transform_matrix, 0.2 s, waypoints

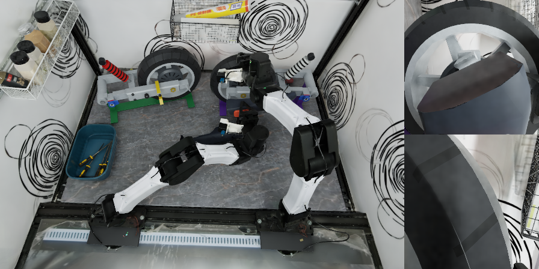R 550 -143 260, 93 22 -30, 27 14 95, 58. L 407 -154 150, 98 22 0, 1 -3 100, 57. Camera -130 -11 886, 49 2 -87, 3 -100 0
right matrix: -0.253 0.270 0.929 0.550 0.965 0.144 0.221 -0.143 -0.074 0.952 -0.297 0.260; gripper: 0.058
left matrix: -0.216 0.010 0.976 0.407 0.976 -0.035 0.217 -0.154 0.036 0.999 -0.002 0.150; gripper: 0.057

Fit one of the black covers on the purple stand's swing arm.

right matrix: -0.258 0.331 0.908 0.542 0.963 0.166 0.213 -0.147 -0.080 0.929 -0.362 0.245; gripper: 0.018
left matrix: -0.218 0.004 0.976 0.413 0.976 -0.019 0.218 -0.153 0.019 1.000 0.000 0.146; gripper: 0.016
